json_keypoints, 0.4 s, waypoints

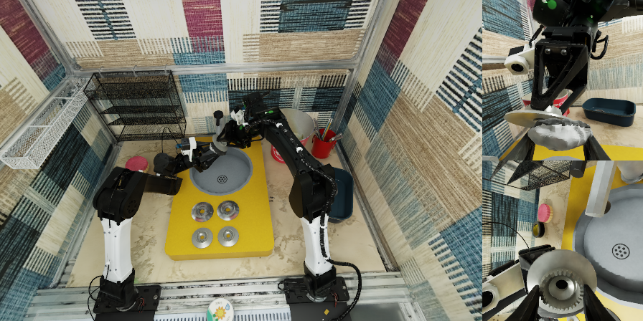R 448 -22 261, 25 73 -63, 14 -67 -73, 42. L 427 11 239, 21 -94 27, -95 -26 -16, 45. Camera -147 -75 853, 64 -1 -77, -4 -100 -2
{"right": {"points": [417.5, -109.8, 336.3, 443.5, -0.8, 283.4, 452.2, -42.7, 238.1]}, "left": {"points": [402.7, 123.7, 206.9, 396.2, 2.4, 233.7, 458.5, 19.1, 244.5]}}

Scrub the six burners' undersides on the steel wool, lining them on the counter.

{"right": {"points": [386.2, -90.7, 352.4, 408.4, 13.3, 291.8, 414.2, -19.1, 257.2]}, "left": {"points": [401.8, 124.0, 204.8, 397.3, 3.3, 231.7, 455.0, 18.5, 241.6]}}
